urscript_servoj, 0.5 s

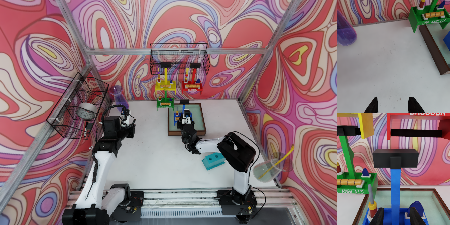R joints 45 112 55 57 44 0, 439 -42 192, 100 -1 1, -1 -100 0, 30. L joints 0 58 52 -29 9 7, 327 276 236, 81 -15 -57, -18 -98 0, 32. Camera -122 58 885, 64 0 -77, -1 -100 -1
servoj([0.7853, 1.9589, 0.9652, 0.9918, 0.7752, -0.0027]) # right
rq_move(171) # right
servoj([-0.0067, 1.0038, 0.9029, -0.5095, 0.1562, 0.1247]) # left
rq_move(165) # left

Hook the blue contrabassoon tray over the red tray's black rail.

servoj([0.7705, 2.1257, 0.9694, 1.3138, 0.7541, -0.1120]) # right
rq_move(164) # left
